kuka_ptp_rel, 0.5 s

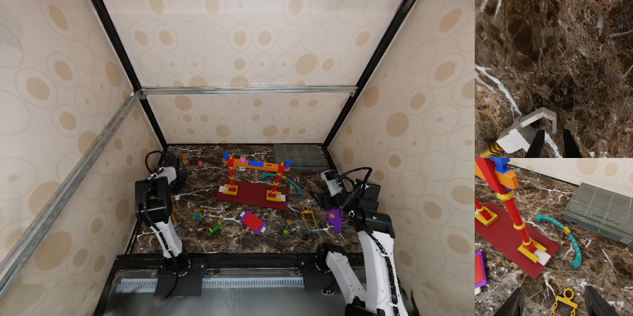R joints -13 40 51 -52 -31 -26, 227 -275 261, 75 35 -57, 42 -91 0, 53. L joints 11 108 69 -39 -6 -57, 373 391 36, 17 15 -97, 92 -38 11, 14. Camera -126 71 897, 65 -2 -76, -2 -100 0

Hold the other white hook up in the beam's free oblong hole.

R: GRIP(53.6)
L: PTP_REL {A1 0.18, A2 1.45, A3 0.27, A4 1.15, A5 0.02, A6 0.17}
L: GRIP(14.1)
